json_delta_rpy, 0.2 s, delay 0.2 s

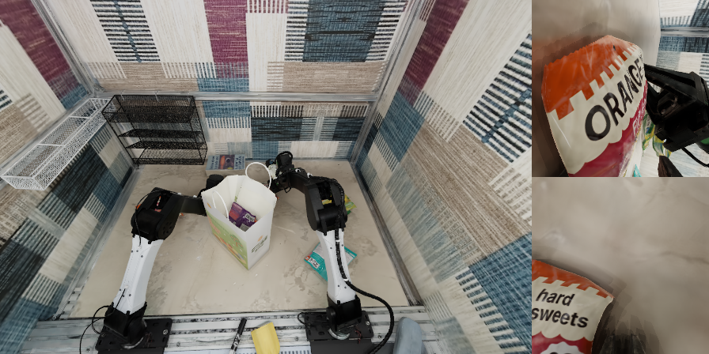R 563 -140 14, 49 28 -82, 50 -87 0, 10. L 495 -34 34, 34 -88 -33, 13 -30 94, 51. Camera -109 -69 807, 68 -3 -73, -4 -100 1

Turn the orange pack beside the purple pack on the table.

{"right": {"rotation": {"roll": -0.2, "pitch": 0.0, "yaw": 0.0}, "grip": 0.10}, "left": {"grip": 0.56}}
